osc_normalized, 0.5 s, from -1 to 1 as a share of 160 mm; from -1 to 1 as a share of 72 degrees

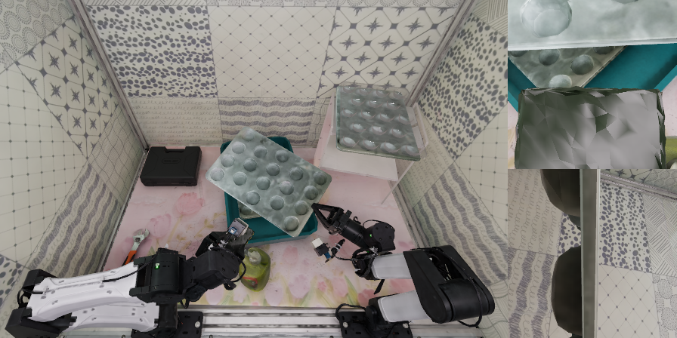R 279 -137 217, 55 82 16, -30 2 95, 4. L 153 107 253, 74 -38 -55, -56 -80 -21, 51. Camera -119 55 884, 64 0 -77, 0 -100 0

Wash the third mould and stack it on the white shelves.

[0.000, -0.001, 0.003, 0.376, 0.574, 0.112, 1.00, -0.001, -0.001, 0.004, 0.000, -0.003, 0.002, 0.00]
